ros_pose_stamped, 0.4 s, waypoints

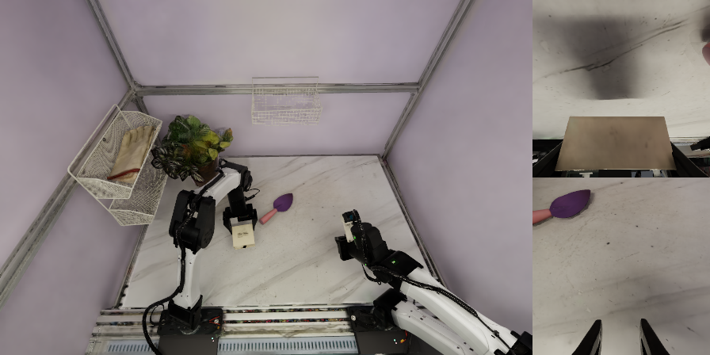R 229 -206 119, 68 17 -72, 24 -97 -1, 32. L 292 150 79, -41 -10 -91, 14 -99 5, 78. Camera -117 63 888, 63 -1 -77, -2 -100 0
right_pose: {position: {x: 0.2289, y: -0.2060, z: 0.1188}, orientation: {x: -0.920, y: -0.108, z: -0.373, w: 0.049}}
right_gripper: {position: 0.0317}
left_pose: {position: {x: 0.2920, y: 0.1501, z: 0.0793}, orientation: {x: 0.974, y: 0.062, z: -0.213, w: 0.038}}
left_gripper: {position: 0.0778}

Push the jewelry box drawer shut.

right_pose: {position: {x: 0.2237, y: -0.2609, z: 0.1156}, orientation: {x: -0.932, y: -0.098, z: -0.347, w: 0.036}}
right_gripper: {position: 0.0321}
left_pose: {position: {x: 0.3001, y: 0.1690, z: 0.1094}, orientation: {x: 0.983, y: -0.056, z: -0.173, w: 0.038}}
left_gripper: {position: 0.0725}
